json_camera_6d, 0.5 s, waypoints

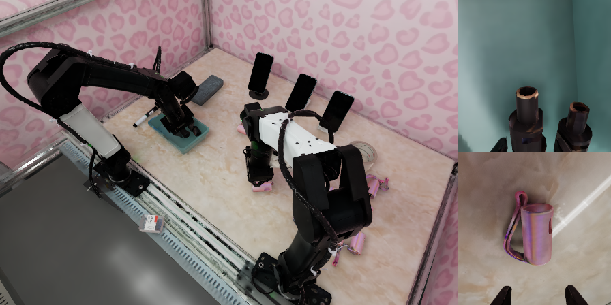R 82 74 752, 0 59 81, 6 81 -59, 40. L -160 -76 915, 18 47 86, 80 -58 15, 34. Camera 733, 0 -58 -81
{"right": {"position": [0.082, 0.074, 0.752], "rotation": [0.998, -0.049, 0.036, 0.061, 0.807, -0.587], "gripper": 0.040}, "left": {"position": [-0.160, -0.076, 0.915], "rotation": [-0.572, -0.665, 0.481, 0.800, -0.582, 0.147], "gripper": 0.034}}

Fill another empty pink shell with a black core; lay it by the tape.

{"right": {"position": [0.082, 0.074, 0.752], "rotation": [0.998, -0.049, 0.037, 0.061, 0.808, -0.587], "gripper": 0.039}, "left": {"position": [-0.162, -0.097, 0.896], "rotation": [-0.214, -0.839, 0.500, 0.963, -0.266, -0.034], "gripper": 0.034}}
